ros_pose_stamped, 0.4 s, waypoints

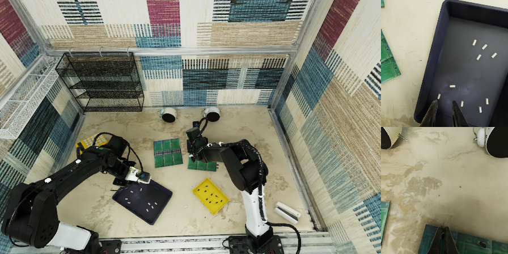R 477 -101 28, 75 5 -66, 8 -100 1, 4. L 242 160 85, 1 -40 -92, -95 29 -14, 19. Camera -127 -61 884, 63 -1 -77, -3 -100 -1
right_pose: {position: {x: 0.4766, y: -0.1008, z: 0.0282}, orientation: {x: -0.912, y: -0.037, z: -0.409, w: 0.010}}
right_gripper: {position: 0.0038}
left_pose: {position: {x: 0.2420, y: 0.1602, z: 0.0848}, orientation: {x: 0.573, y: -0.794, z: 0.170, w: 0.114}}
left_gripper: {position: 0.0188}

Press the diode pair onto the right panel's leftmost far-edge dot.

right_pose: {position: {x: 0.4778, y: -0.1003, z: 0.0371}, orientation: {x: -0.908, y: -0.036, z: -0.417, w: 0.014}}
right_gripper: {position: 0.0176}
left_pose: {position: {x: 0.2409, y: 0.1638, z: 0.0831}, orientation: {x: 0.572, y: -0.798, z: 0.159, w: 0.101}}
left_gripper: {position: 0.0183}
